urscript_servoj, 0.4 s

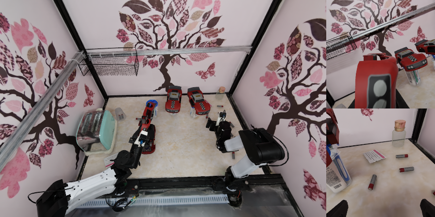R joints 5 91 16 58 15 7, 374 -315 107, 94 -17 -29, -19 -98 -4, 92. L joints -53 41 5 51 -37 32, 230 158 264, 94 -27 21, -17 -91 -39, 36. Camera -150 49 860, 65 0 -76, -3 -100 -3
servoj([0.0888, 1.5876, 0.2804, 1.0077, 0.2553, 0.1224]) # right
rq_move(0) # right
servoj([-0.9332, 0.7102, 0.0797, 0.8846, -0.6501, 0.5518]) # left
rq_move(155) # left

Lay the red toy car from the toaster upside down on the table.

servoj([-1.4613, 1.1399, 0.2626, 0.5846, -1.1065, 0.8270]) # left
rq_move(255) # left
